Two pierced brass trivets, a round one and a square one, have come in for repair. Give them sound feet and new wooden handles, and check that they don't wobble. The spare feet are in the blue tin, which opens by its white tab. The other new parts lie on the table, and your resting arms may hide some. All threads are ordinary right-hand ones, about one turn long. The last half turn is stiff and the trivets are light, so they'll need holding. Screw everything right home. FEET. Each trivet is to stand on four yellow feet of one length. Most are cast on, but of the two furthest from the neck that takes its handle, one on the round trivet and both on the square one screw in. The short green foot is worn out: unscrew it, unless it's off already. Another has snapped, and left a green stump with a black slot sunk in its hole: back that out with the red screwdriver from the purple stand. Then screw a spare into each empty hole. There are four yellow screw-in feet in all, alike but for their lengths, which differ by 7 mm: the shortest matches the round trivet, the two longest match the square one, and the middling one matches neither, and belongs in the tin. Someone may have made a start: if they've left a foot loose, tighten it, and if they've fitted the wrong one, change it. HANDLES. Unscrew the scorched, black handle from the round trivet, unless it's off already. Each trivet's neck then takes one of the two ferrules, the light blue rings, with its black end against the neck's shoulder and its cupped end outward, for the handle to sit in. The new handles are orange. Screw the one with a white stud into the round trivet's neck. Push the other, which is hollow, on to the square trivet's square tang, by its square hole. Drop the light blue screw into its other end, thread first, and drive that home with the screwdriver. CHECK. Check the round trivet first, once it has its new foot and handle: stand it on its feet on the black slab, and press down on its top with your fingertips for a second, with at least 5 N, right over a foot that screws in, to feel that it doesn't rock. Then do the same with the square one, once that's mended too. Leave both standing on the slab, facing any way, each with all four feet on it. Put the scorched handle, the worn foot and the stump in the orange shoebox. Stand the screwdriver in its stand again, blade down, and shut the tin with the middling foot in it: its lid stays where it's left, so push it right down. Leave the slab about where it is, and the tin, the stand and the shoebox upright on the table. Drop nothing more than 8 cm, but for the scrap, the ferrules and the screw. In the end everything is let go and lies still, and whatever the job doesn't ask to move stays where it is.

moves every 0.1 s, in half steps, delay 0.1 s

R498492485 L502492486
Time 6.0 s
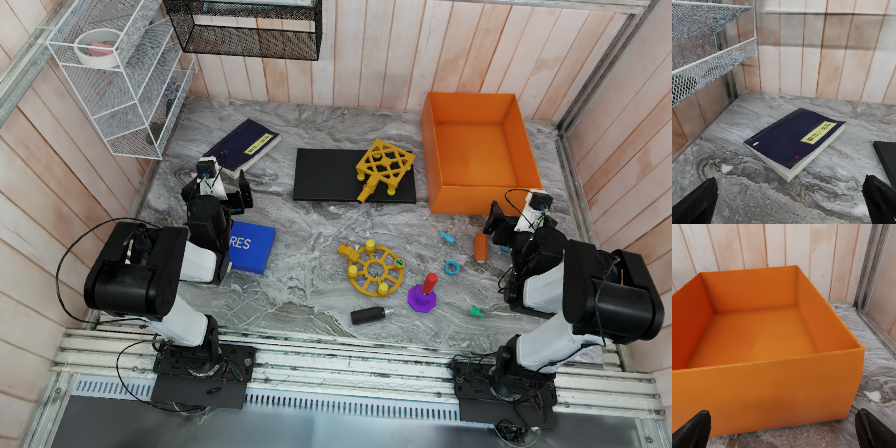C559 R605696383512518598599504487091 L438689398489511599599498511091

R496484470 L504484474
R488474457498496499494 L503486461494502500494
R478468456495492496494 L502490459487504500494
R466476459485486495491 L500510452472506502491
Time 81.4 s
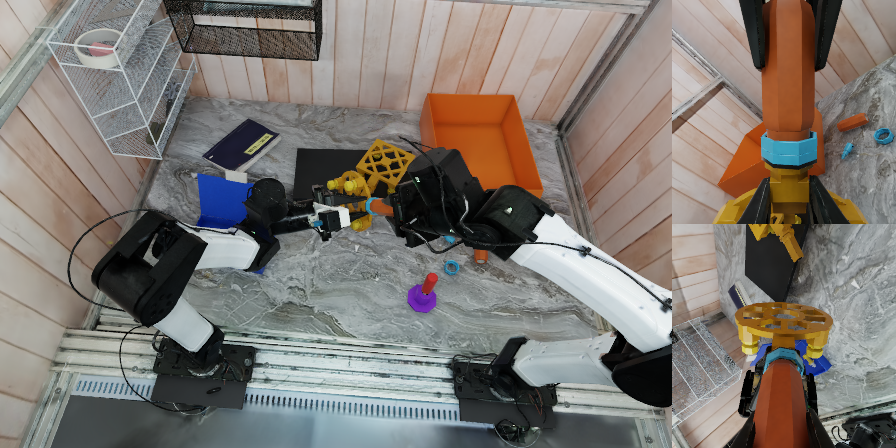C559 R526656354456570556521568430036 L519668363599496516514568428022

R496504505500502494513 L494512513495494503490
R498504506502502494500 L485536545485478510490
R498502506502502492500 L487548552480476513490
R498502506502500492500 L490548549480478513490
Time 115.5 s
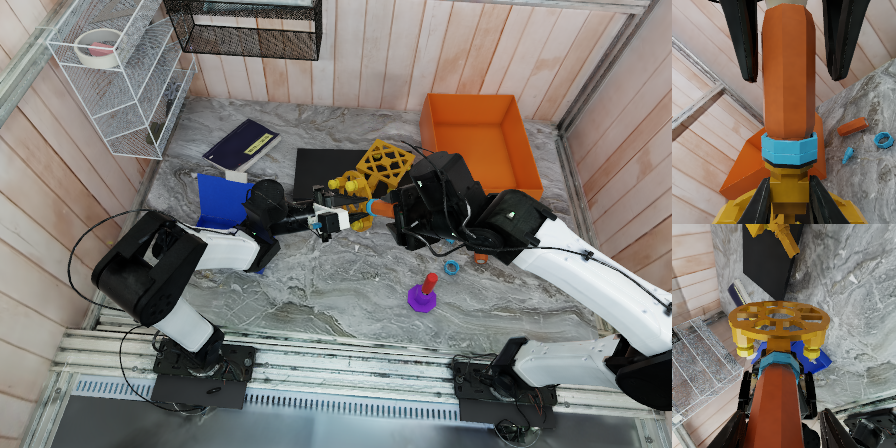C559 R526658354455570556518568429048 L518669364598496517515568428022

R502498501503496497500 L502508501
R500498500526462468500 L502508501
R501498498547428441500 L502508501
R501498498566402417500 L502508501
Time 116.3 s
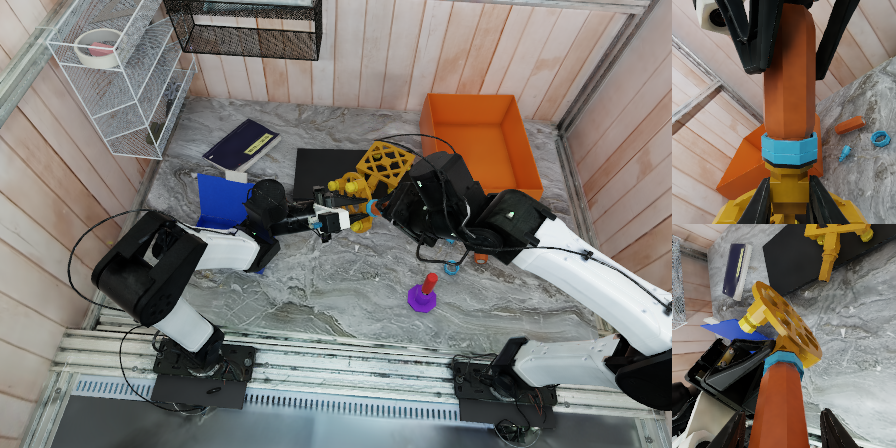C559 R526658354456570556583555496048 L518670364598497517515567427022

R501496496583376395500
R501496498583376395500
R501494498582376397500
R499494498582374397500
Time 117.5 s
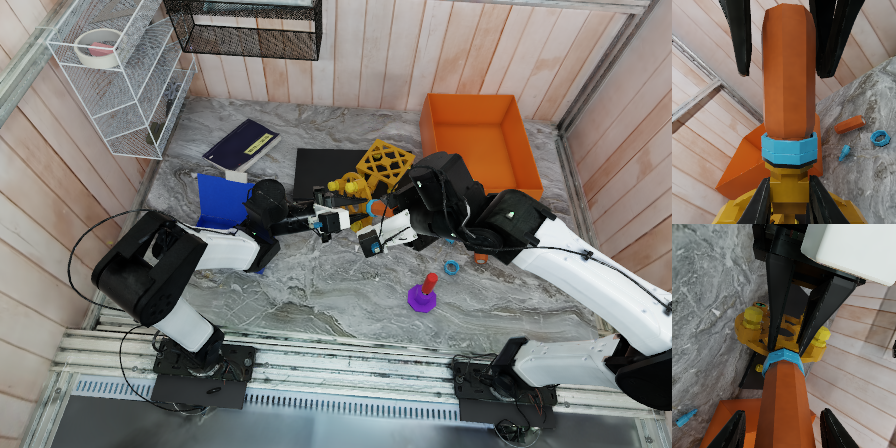C559 R527658354458570557444430545048 L518670364598497517515567427022

R495494494536442456500
R495494494518468480500
R495494494509482492500
R495494494504490499500
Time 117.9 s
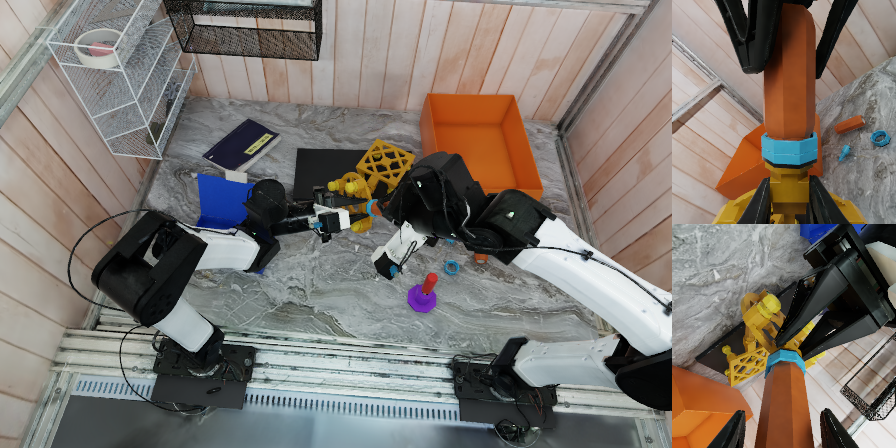C559 R527658354458570557424438519048 L518670364598497517515567427022

R495494494501494502500
R495494494
R497494495
R497494497
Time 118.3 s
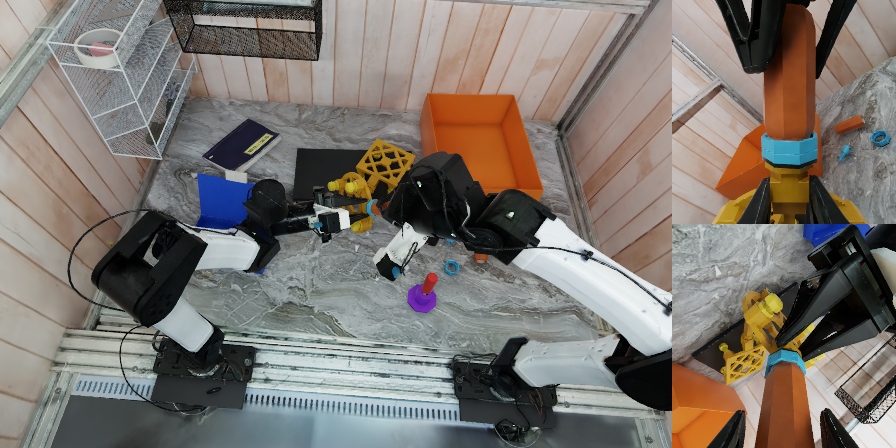C559 R527658354457570557423439517048 L518670364598497517515567427022

R497496497
hold
hold
hold
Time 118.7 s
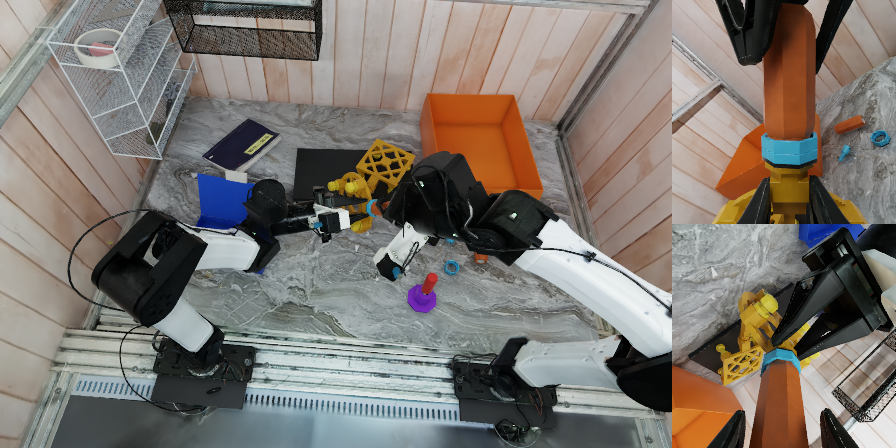C559 R527657353456569557424438516048 L518670364598497517515567427022

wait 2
R501502498481528523500
R500502500462556545500
R500500500447578566500
R500500500441588574500
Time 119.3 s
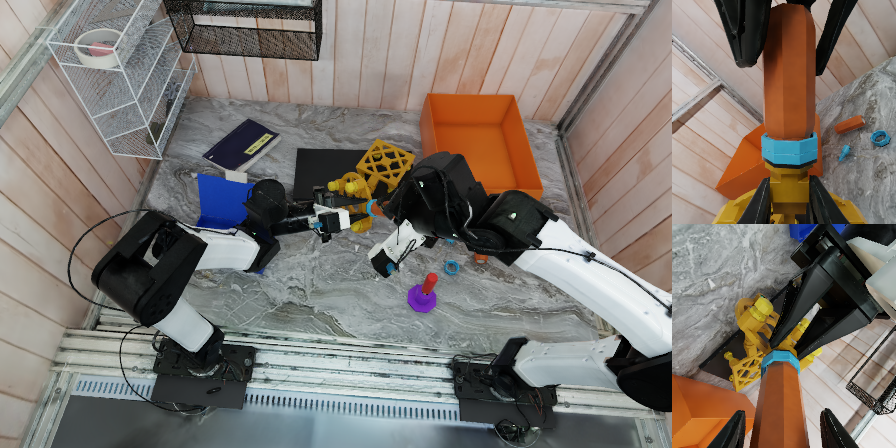C559 R527658353456569557439430538048 L518670364598497517515567427022

R502502499452564557500
R504506499465538535500
R502504499480518519495
R502504499487510509495
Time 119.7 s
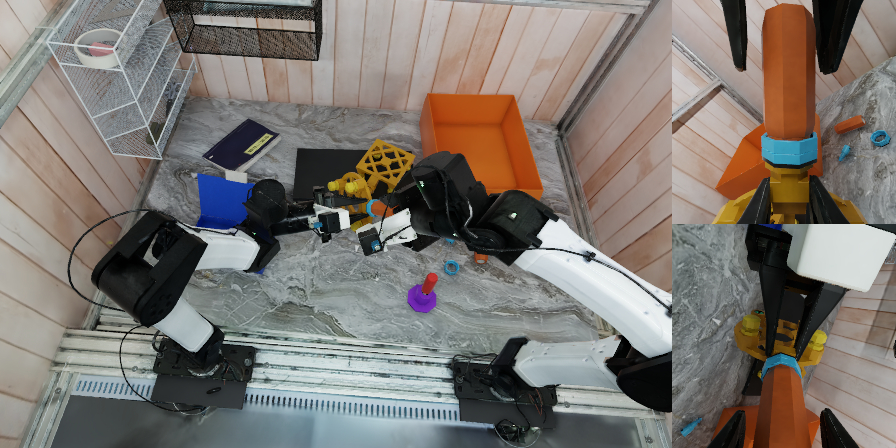C559 R526658353454570555468429563046 L518670364598497517515567427022

R503504497493504504495
R502504499494502500495
R504504499496502499495
R504504499496502499495
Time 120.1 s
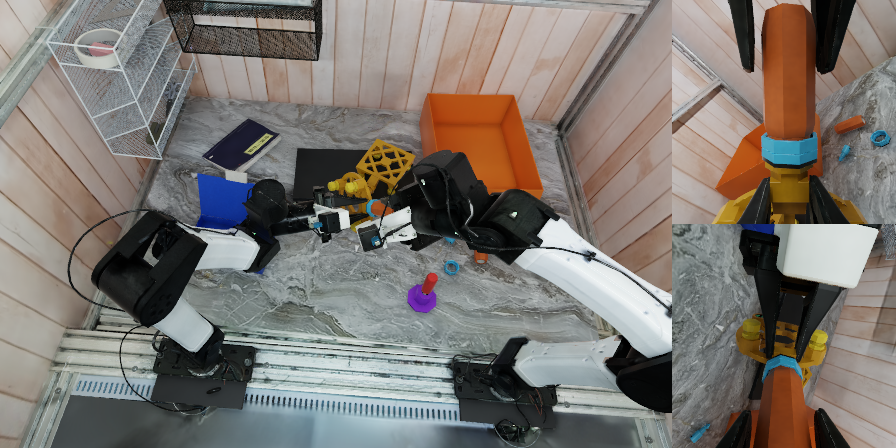C559 R526658353454570554471430565039 L518670364598497517515567427022

R504502501498502499495
R502500501499500498495
R502500501501500498495
R502500501501500498495
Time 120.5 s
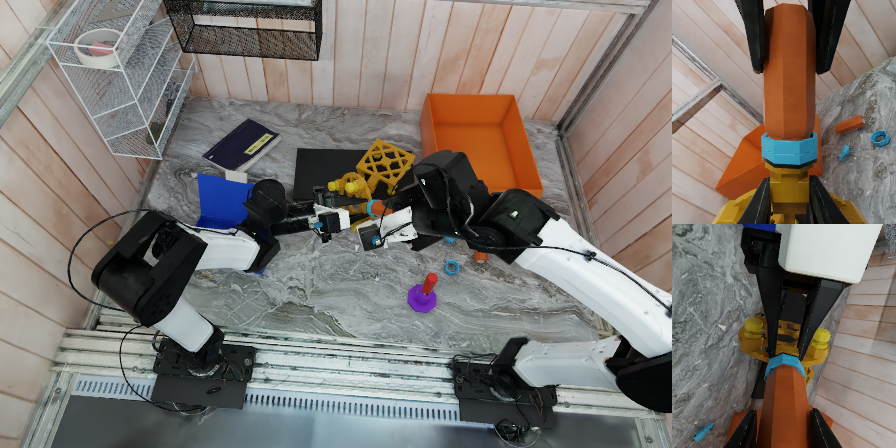C559 R527658353454570554471431566032 L519670364598497517515567427022

R502502501499500498495
R502502501499500498495
R502504501499500498495
R502504501499500498495
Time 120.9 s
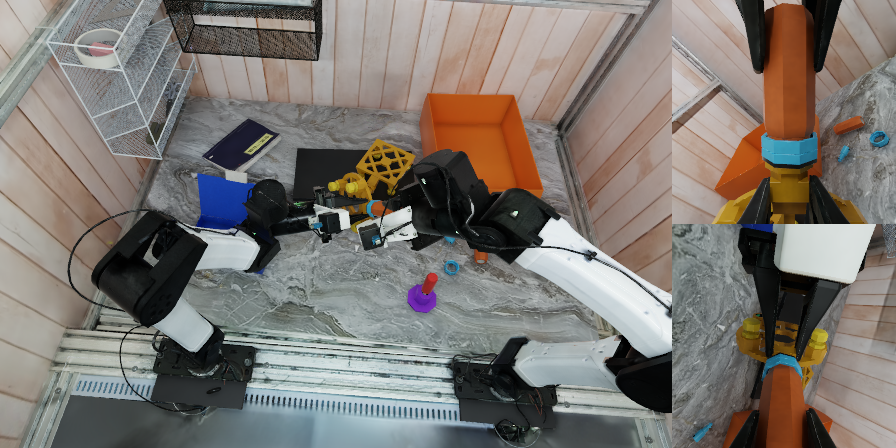C559 R527658353454570554471430566029 L519670364599497517514566427022

R502504501499500498495
R500504500479532523508
R500504500458564550500
R500504500439594574500
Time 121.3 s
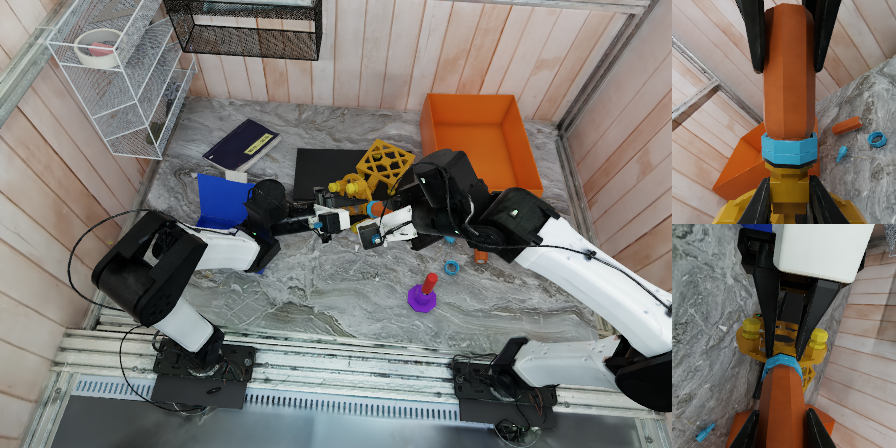C559 R527658353454571553480433572030 L519670363599498516513565425022

R498502501428610589500 L498496506
R498502501424618596508 L498494506506496500490
R498502501421622600500 L498494506506496500490
R498504501421622600500 L499496504
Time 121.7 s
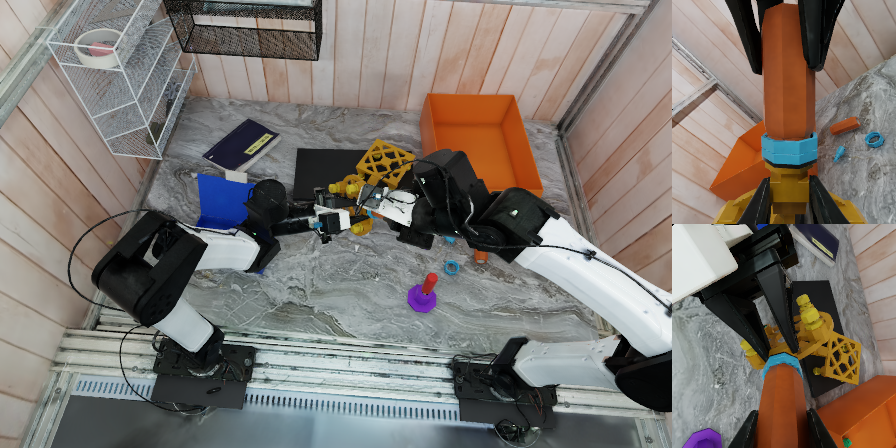C559 R527658353454571554544465583030 L519670364599498517514566426022

R498504501421620600500 L499496502
R496504499421620600500
R494504498421618600500
R494504498423618600500
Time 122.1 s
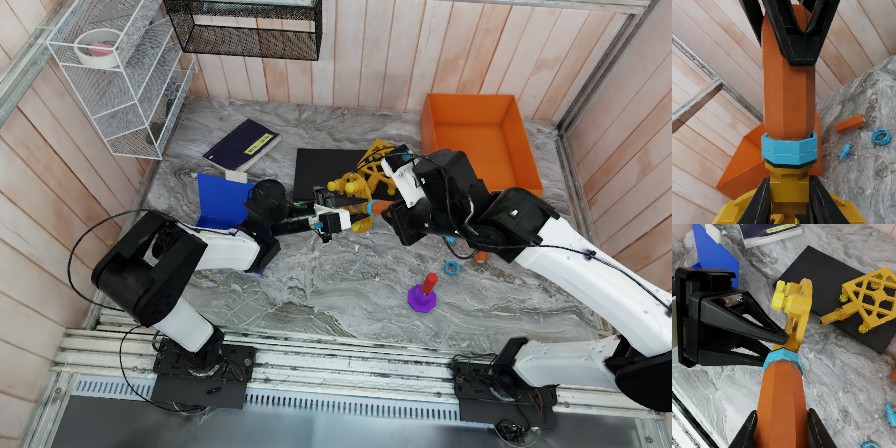C559 R527658353455571554587520546030 L518670364598497518515567428022

R494502500423618600500
R494502500423620600500
R495502503423620600500
R497502503446588572500
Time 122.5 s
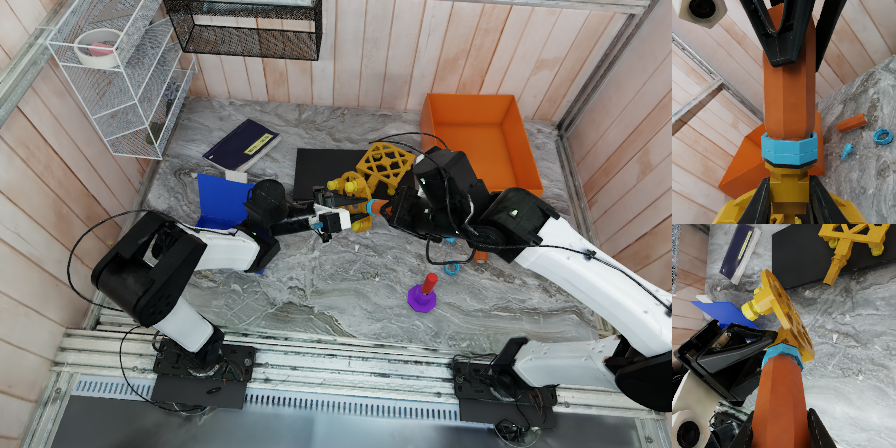C559 R526658353453571552575563481030 L518670364598498518515567427022

R500502506468558545500
R500502506484534525500
R502504507494522515500
R500502506498514508500
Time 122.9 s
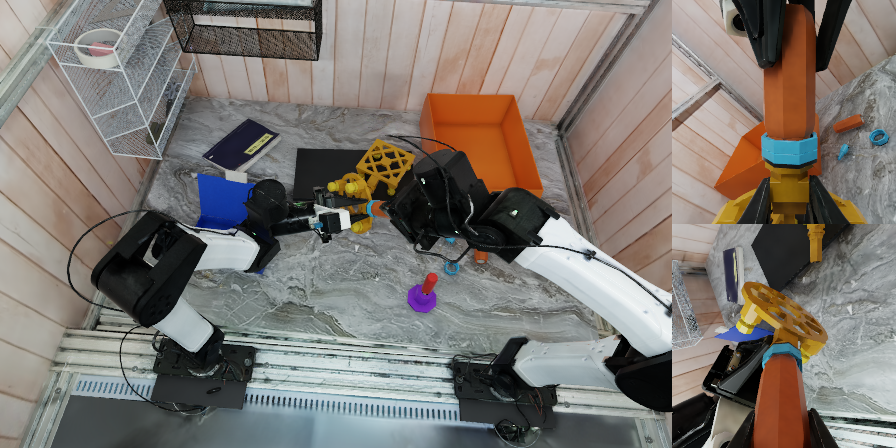C559 R526658353453571552557570457031 L518670364598498517514566427022

R500504506501510504500
R502502507503506503500
R503502505
R503500503 L501494498
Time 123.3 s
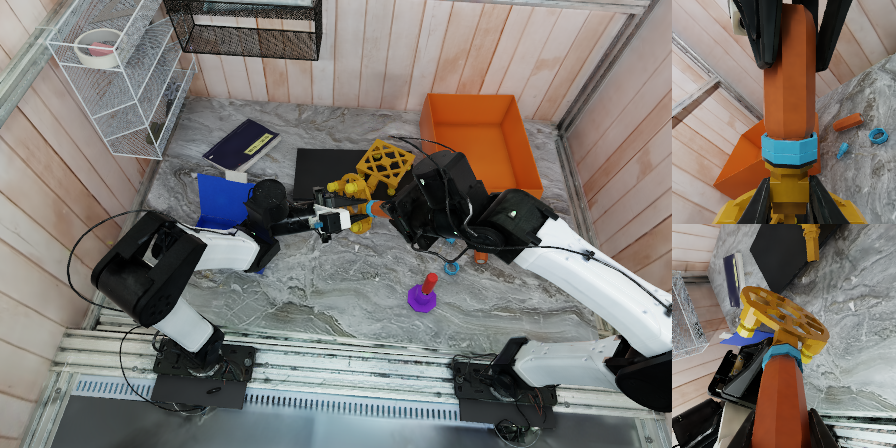C559 R526658353453570554553571453031 L518671364598499518514566426022

L501494498
L501494498
L501494498
L501494498
R502498501481530523500 L501494498
R502500501459560548500 L501494498
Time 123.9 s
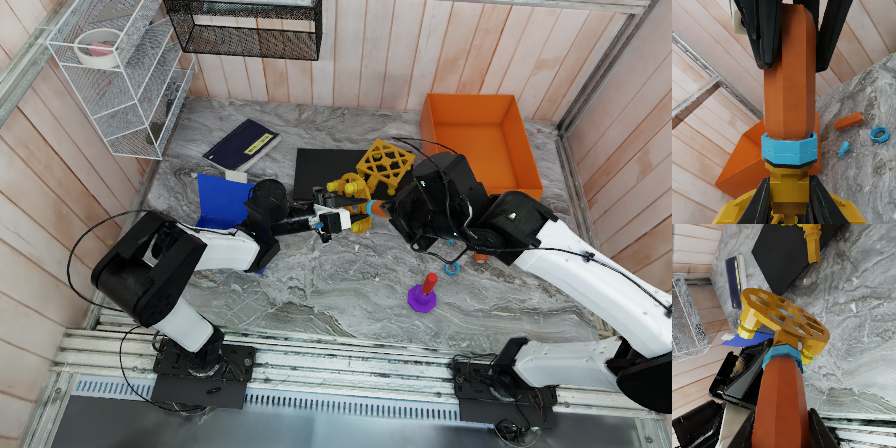C559 R526658354453570554551572452031 L518671364598499518515566427022

R502500501462556545500 L501494498
R502500501472540531500 L501494498
R501502498485520516500
R499502496489510509500 L501504502
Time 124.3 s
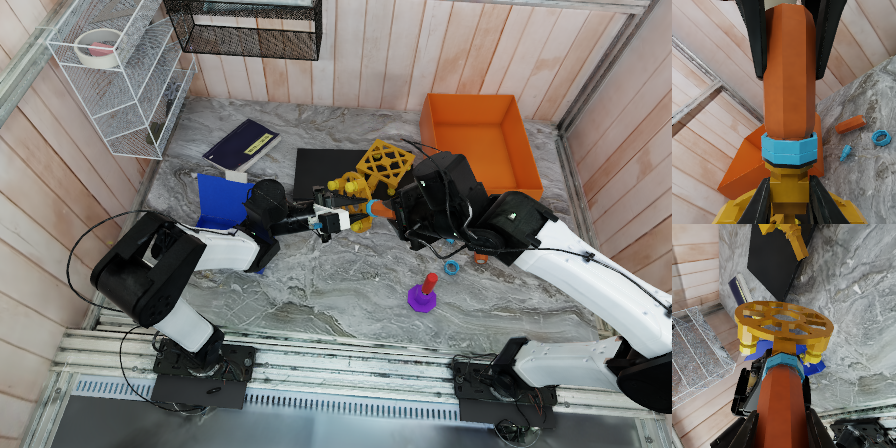C559 R527658354454569556526571434030 L518669364598497517515567428022

R499502496492506506500 L501504502
R499502496493504504500 L501504502
R499502496 L501504502
R499502496 L501504502
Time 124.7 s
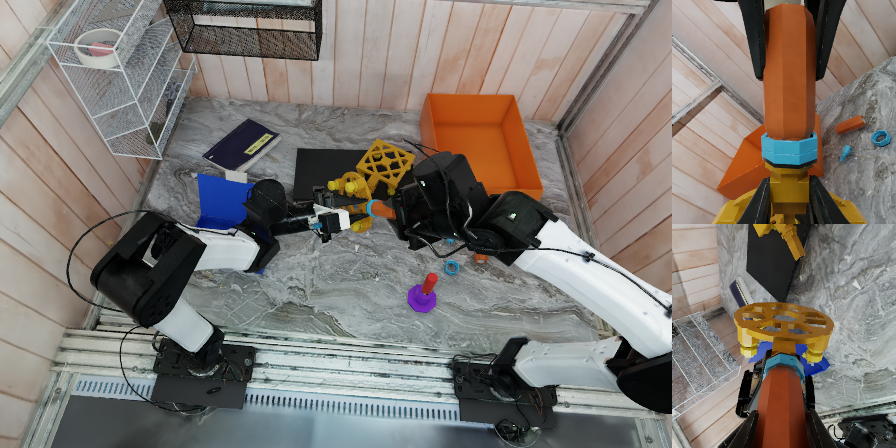C559 R527658354454569556522570432030 L518669364598497517515567427022

R499502496 L501504502
R499502496
R499502496
R499500496
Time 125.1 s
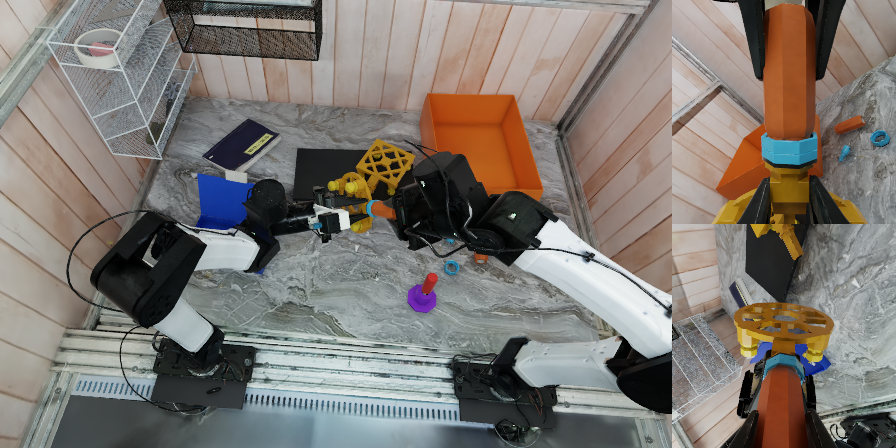C559 R527658354454569556521569431030 L518670364599497517514567427022

R499500498
R499502498501496498519
R497502497501496498519 L499504502
R494500498502496501510 L499506502
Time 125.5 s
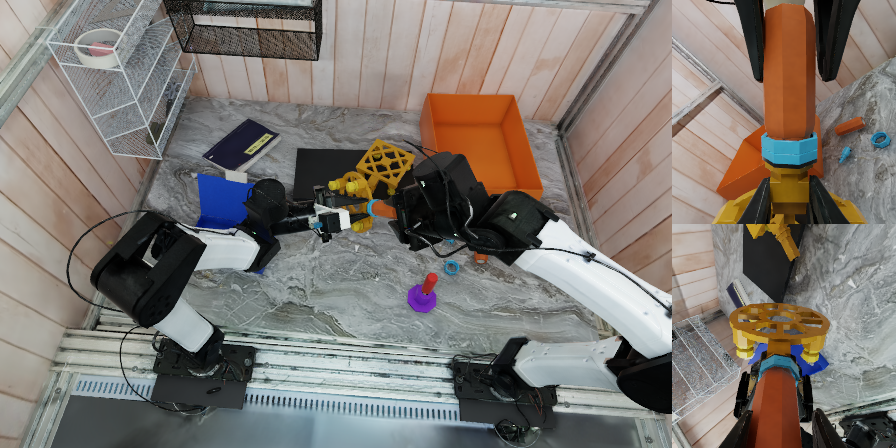C559 R528659353455571555522568430048 L519668364599496517515568428022

R493494504 L498510501
R493494504 L498510501
R493494504 L498510499
R493494504524466476500 L498510499
R494494505546436451500 L498510499
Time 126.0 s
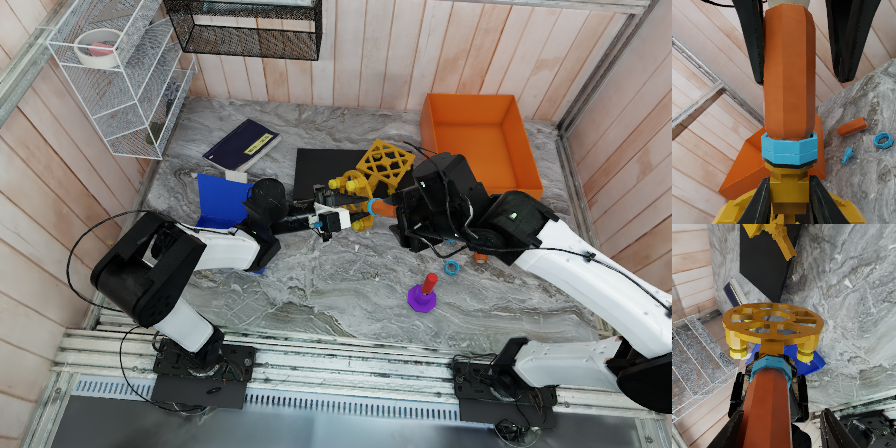C559 R527659353454571554525568432048 L519668364598496517515568428022

R497494503562412431500 L498510499
R499494504571400421500 L499510498
R499494504575394416500 L499510498
R499494504578392412500 L499510498
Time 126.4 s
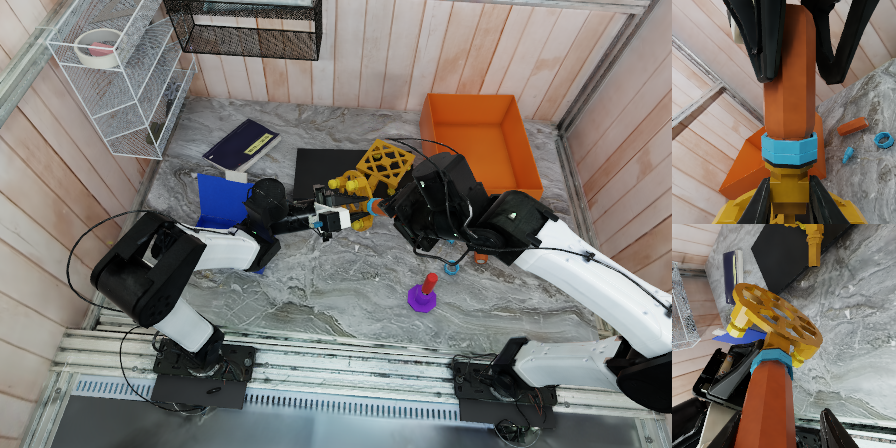C559 R527659353454571553571565475048 L519669364598497517515567428022

R499494504578390411500 L499508498
R499494504578390411500 L498506499
R501494504578388411500 L500504500
R501494504579388409500
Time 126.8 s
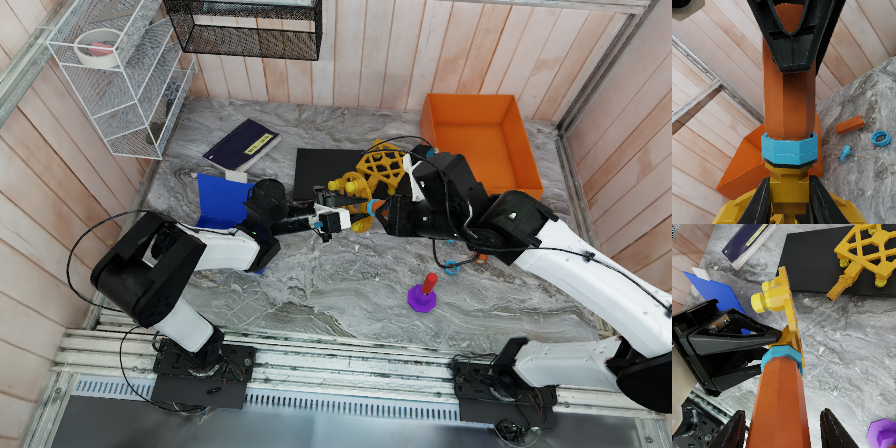C559 R527659353454571553588528538048 L519669364598497517515567427022

R499494504579388409500
R499494502578388411500
R501494504578390411500
R501494504578390411500
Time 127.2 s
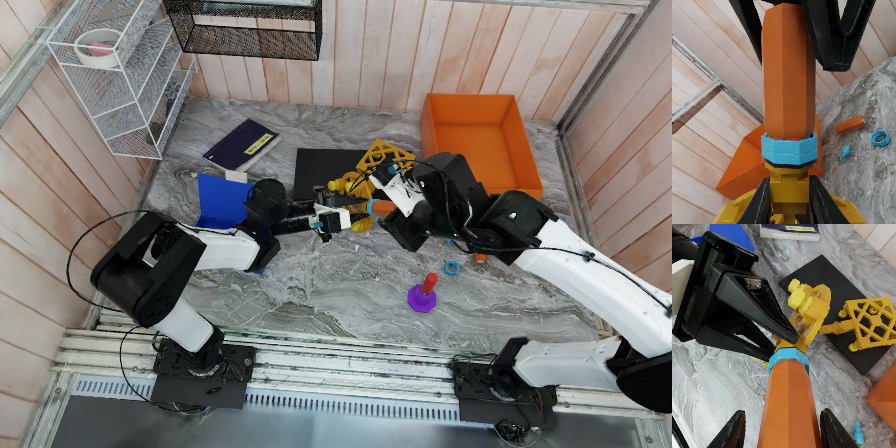C559 R527659353454571553553474580048 L519669364598497517515567427022

R499494502578388411500
R501494504578390411500
R499494504557420435500
R499494504537452461500
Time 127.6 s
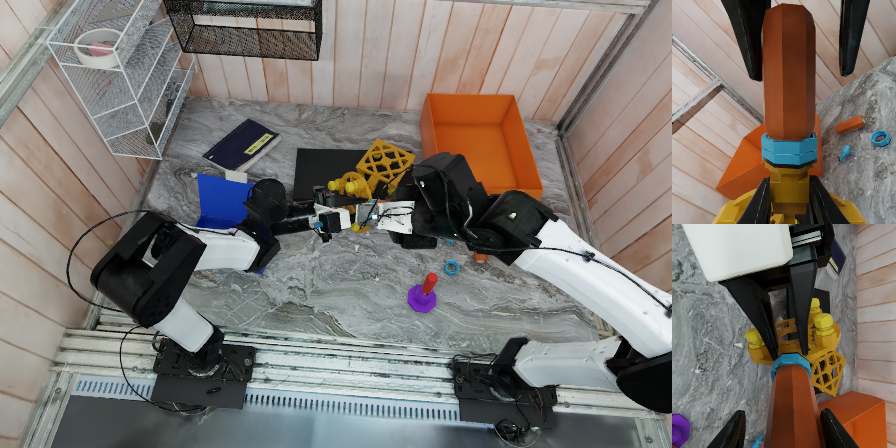C559 R527659352454571554490436576048 L519669364598498517515567427022

R499494504520476481500
R501492504511490491500
R501494504506496495500
R501492504
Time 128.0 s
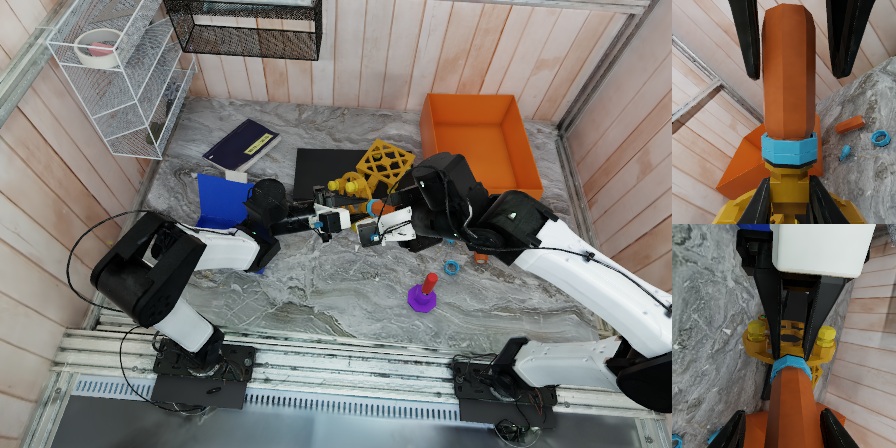C559 R527659352454571554477432570048 L519669364598498517515567427022

R501494504
R501492502
R501492502
R500494500
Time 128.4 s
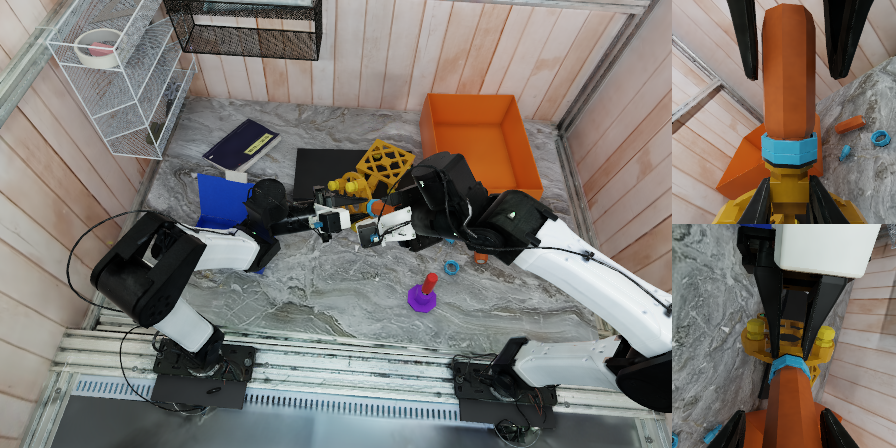C559 R527659353455571554476432569048 L519669364598498517515567427022

hold
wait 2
R504500499501496502500
R506498500504490501500
R505498497504490501495
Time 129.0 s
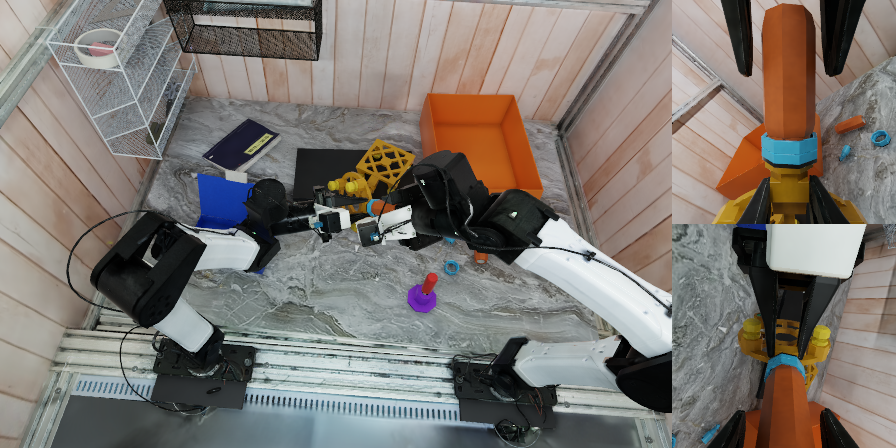C559 R527658353454570555476431568048 L519669364598498517515567427022

R503498497504490501495
R498498491501492502495
R498500493501494502495
R498500493501494502495
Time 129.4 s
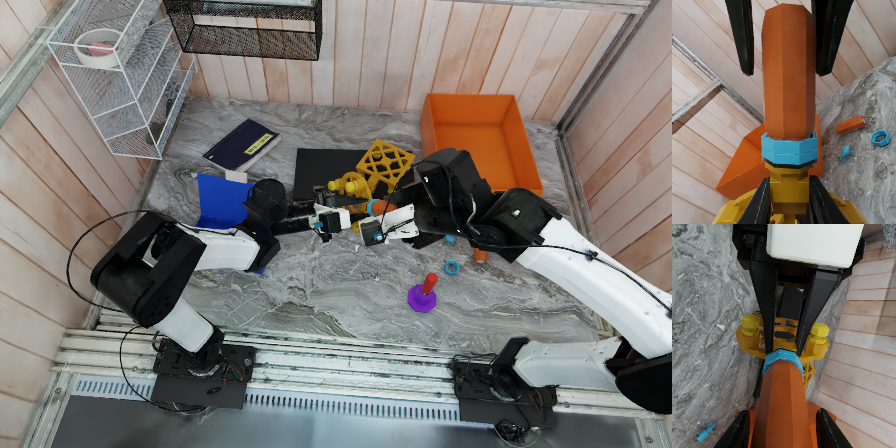C559 R527658354454570554474431567041 L519669364598498517515567427022

R498500493501494502495
R500502494501496502495
R499502498499498502495
R500502500499500502495
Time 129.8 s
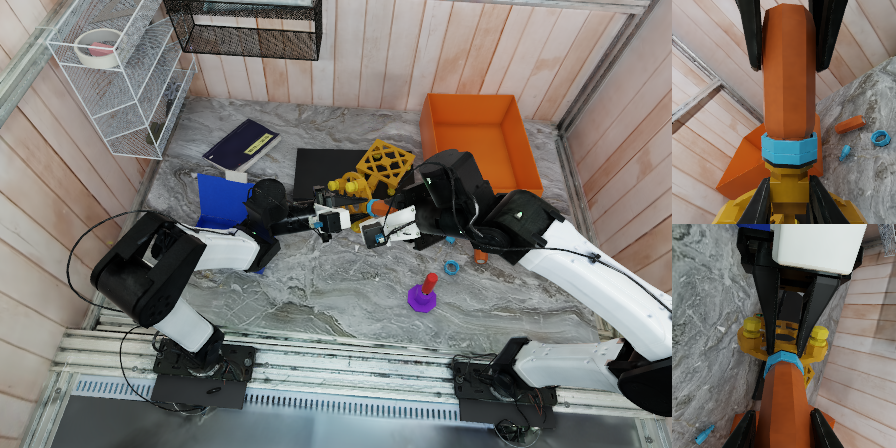C559 R527657353452569554474430566034 L519670364598498517514567427022

R499502502500500500495
R500502500500500500495
R501504498498500499495
R501504498498500499495
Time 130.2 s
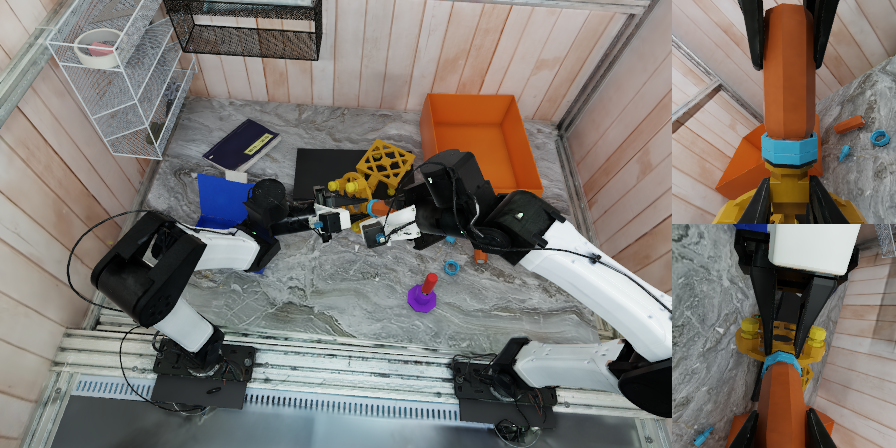C559 R527657353451569554474430566029 L519670364598498517514567427022

R501504498498500499495
R498504499476532524508
R498504499455564547500
R498502499435594571500
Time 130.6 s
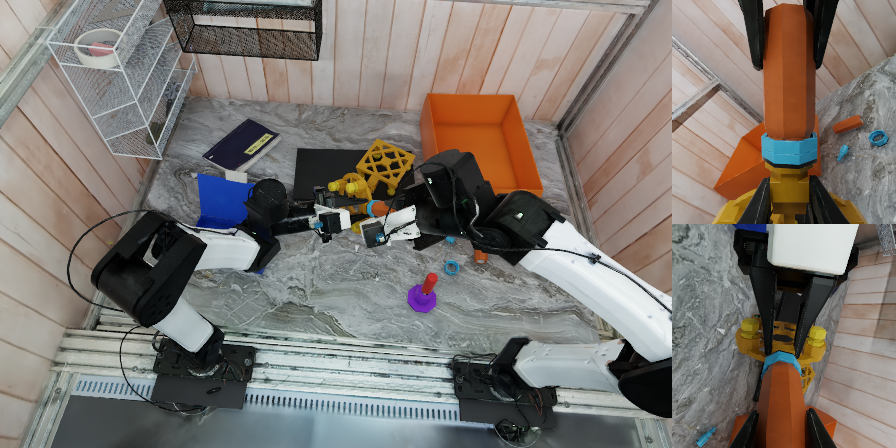C559 R527658353452569553483433572030 L519670364599498516513566426022

R497500503427612585500 L499494502
R496498505421620591508 L499494504
R498500506420624595500 L499492504505496497490
R498500506420622595500 L499494504
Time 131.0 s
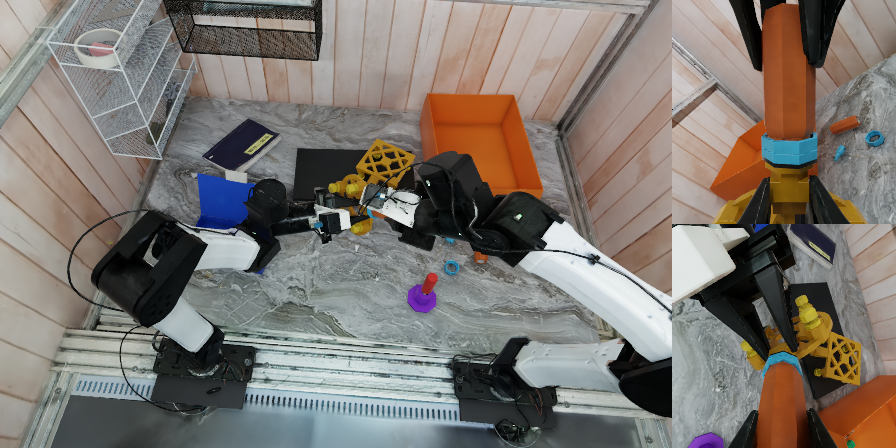C559 R527657353453569555546467582030 L519670364599498516514566426022

R497502503420620595500 L499496502
R497502503417620597500 L499496502
R498504501417620599500
R498504501440588570500
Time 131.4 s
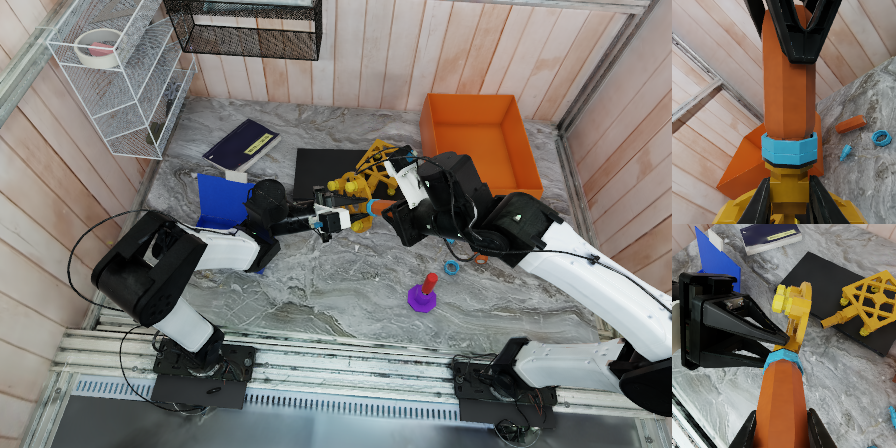C559 R527657353453569556586522545031 L518669364598497518516567427022

R498504501460556544500 L501502496
R498504501479532523500 L501502496
R498504501486520513500 L501502496
R498504501491514508500 L501502496
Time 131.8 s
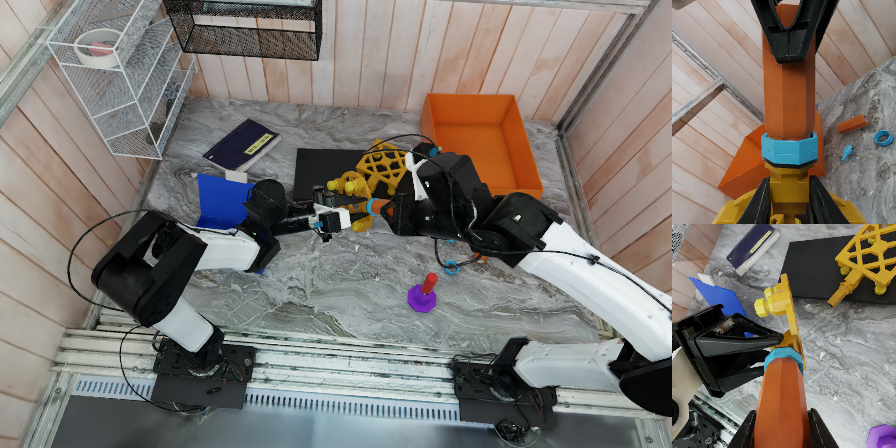C559 R527657353453569555588542522031 L518669364598497518516567427022

R499504504494510505500 L501502496
R499504504496506501500
R499502502
hold
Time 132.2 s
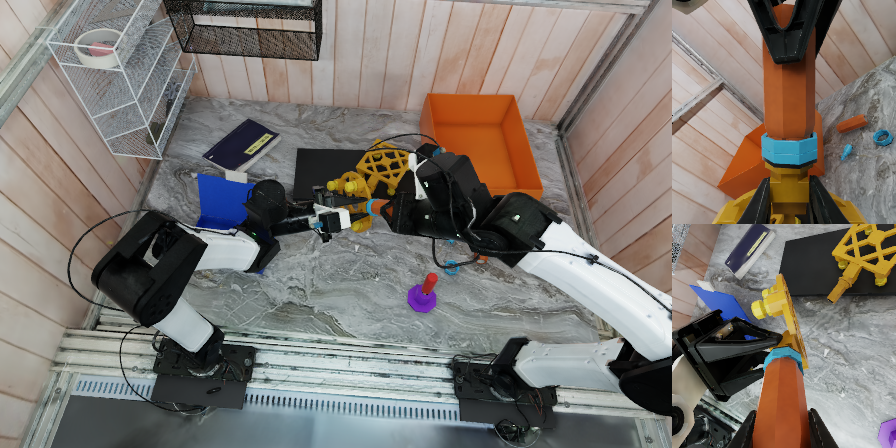C559 R527658353454569555587546516031 L518670364598497519516567427022

hold
L501496498
L501496498
L501496498
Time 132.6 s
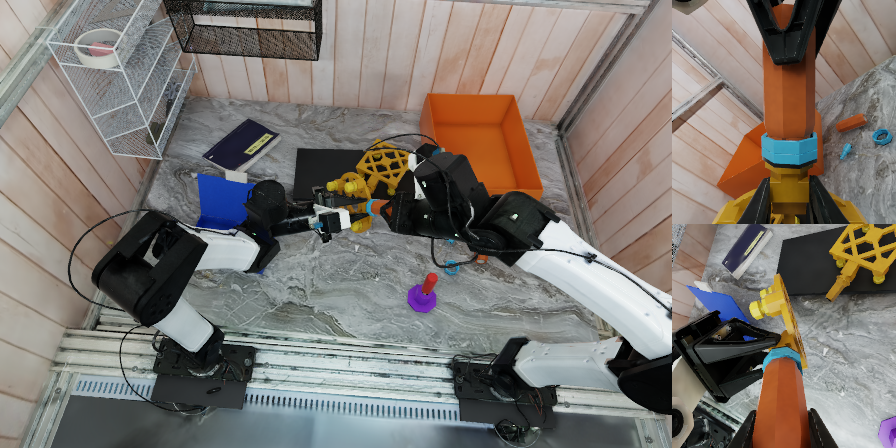C559 R527658354454570555588545516031 L518670364598497519516566427022

L501496498
R499498502483528524500 L501496498
R499498502463558549500
R499498502463556548500
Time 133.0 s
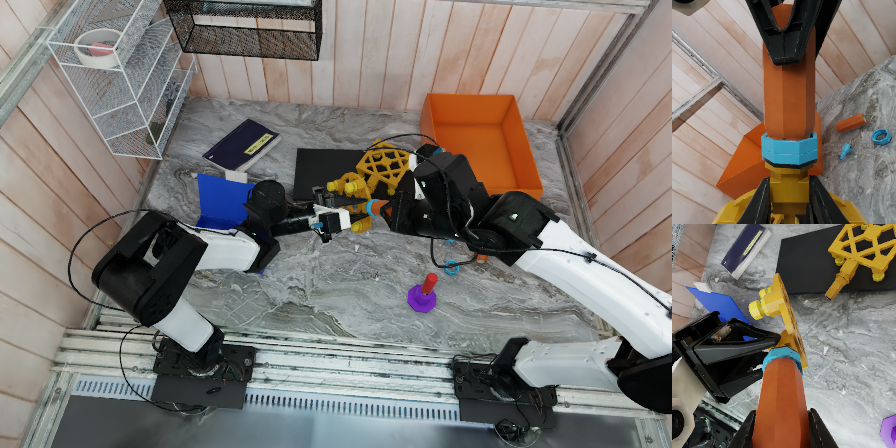C559 R527658353454570555586551506030 L518670364598498518515566427022

R501498502475540534500 L502496501
R501496502488522519508 L501496502
R503494503495512511500 L501496502
R503494503498510508500 L499496502
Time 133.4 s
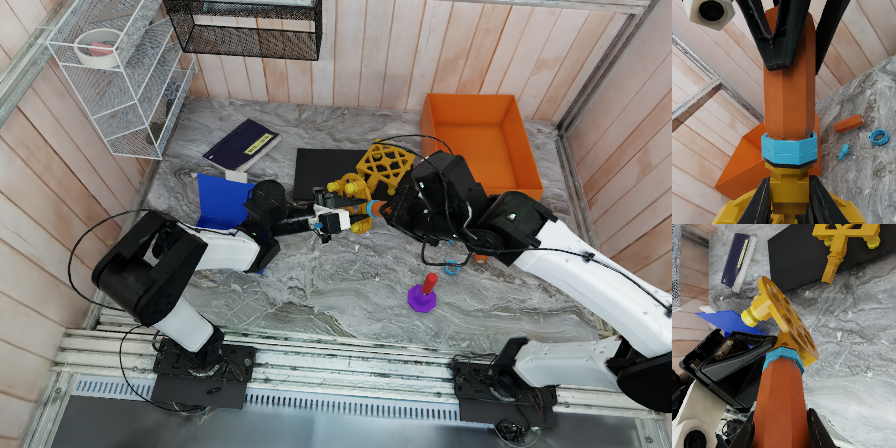C559 R526658353454570555579560488029 L518670364598498518515566427022

R503494503498508508500 L501496502
R503494503498508506500 L501496502
R503494503498506506500 L499496502
R503494503 L499496504
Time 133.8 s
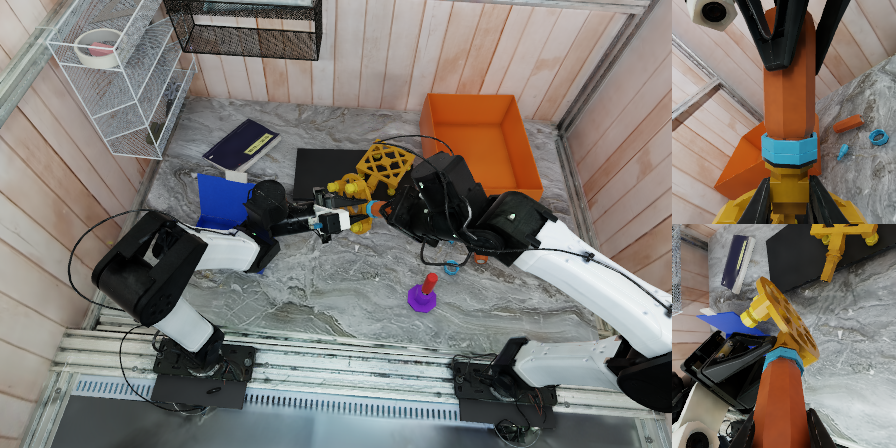C559 R526658353454570555578561486029 L518670364598498517514566427022

R503494503 L499496502
R501494502 L499496502
R500496500 L499496502
R500494500 L499496502
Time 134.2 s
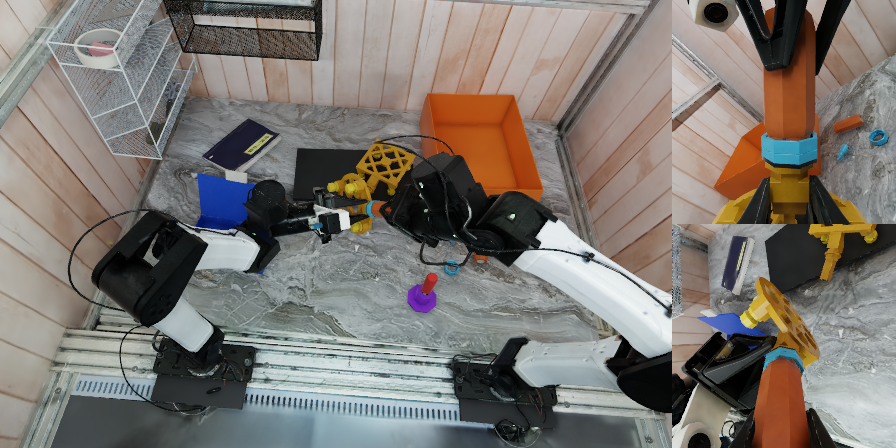C559 R526658353454570555577562485030 L518670364598498517514566427022

R500494500502500501519 L502496501
R500496500502500501519 L502496501
R500496500504498499511
R499496502505496497500 L498504501
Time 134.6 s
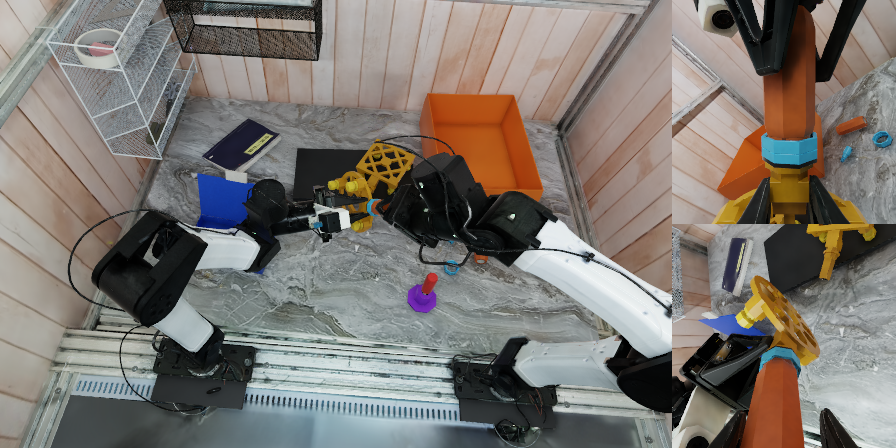C559 R527658353454570555576563482048 L519669364598496517515567428022

R499496502505496497500 L498506501
R499500502503496497500 L498506499
R500502500523466471500 L501506498
R500500500543436446500 L500506500
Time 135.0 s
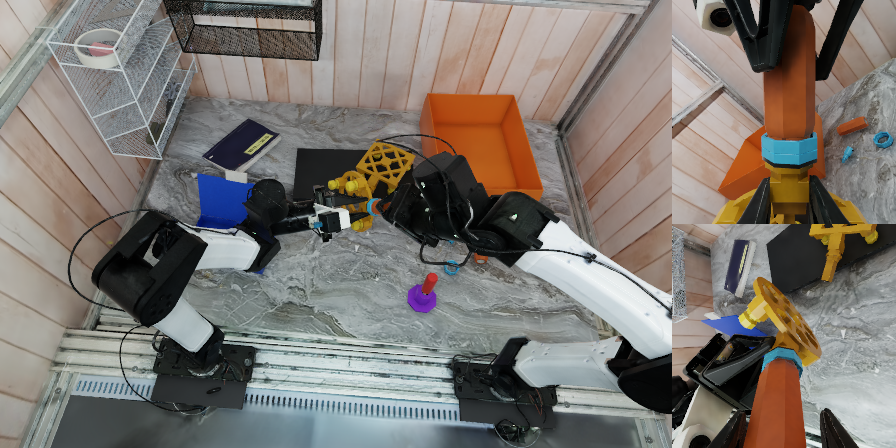C559 R526657353454569555577562487048 L519669364598496517515567428022

R500500500559412426500 L498506499
R501500498569400416500 L498506499
R501500498572394411500 L499506498
R501500498573392407500 L501506498
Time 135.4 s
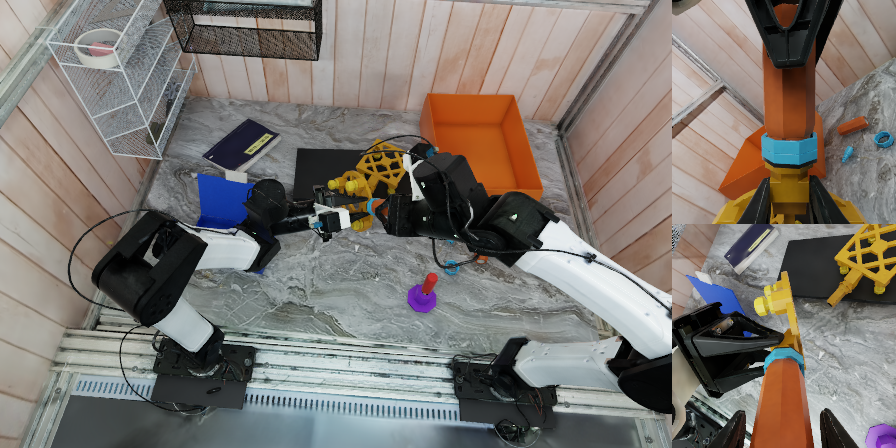C559 R526657353454569556588527539048 L519669364598496518515567428022

R501502498574390405500 L498506499
R501502498574390405500 L498506499
R501502498574388405500 L498504499
R499502498574388405500 L501504498
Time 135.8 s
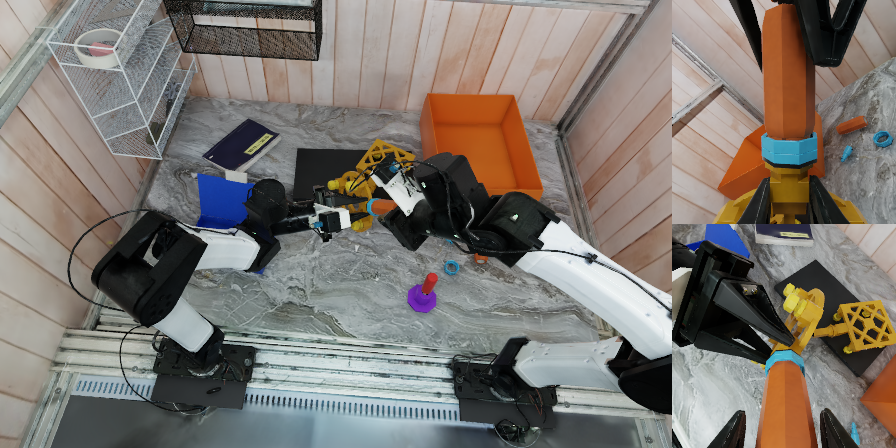C559 R527657353455569556555472579048 L519669364598497518515567427022

R499502498574388405500 L501504498
R499502498574388405500
R497502495573388407500
R497502495571388406500
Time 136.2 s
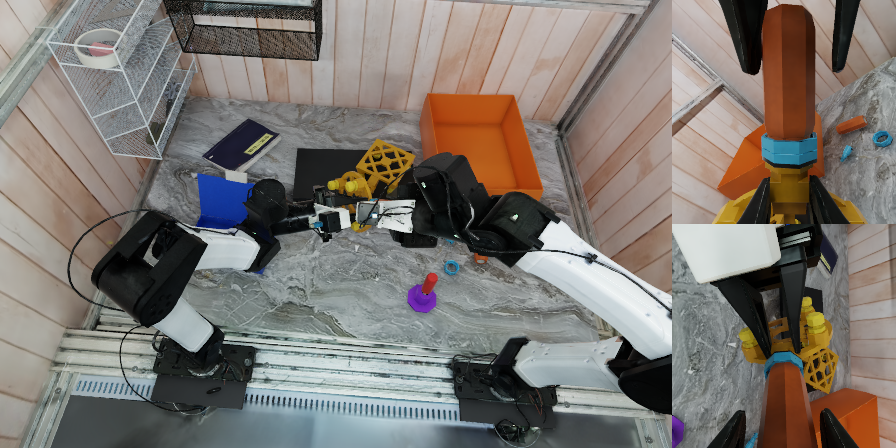C559 R527658353455569557488433573048 L519669364598497518515567427022

R497502495571388406500
R497502495571388406500
R497502495551418432500
R497502495531448459500
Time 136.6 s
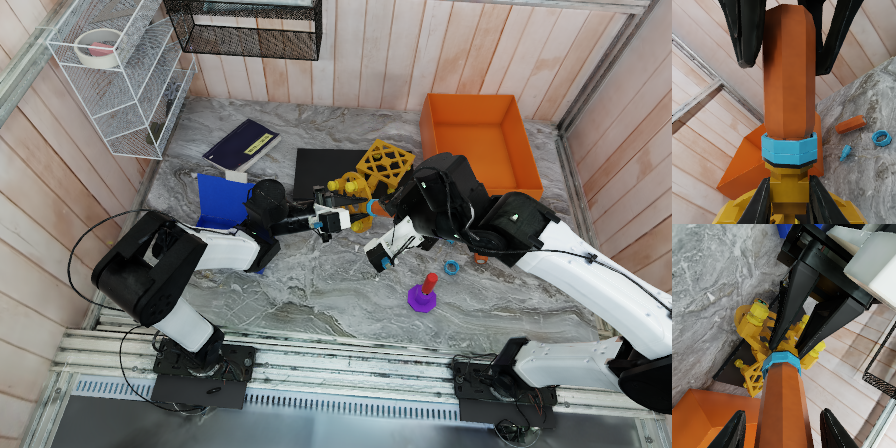C559 R527658353455569557432433528048 L518670364598497518515567427022

R497502495514474479500
R497502495505486489500
R497502495501492496500
hold
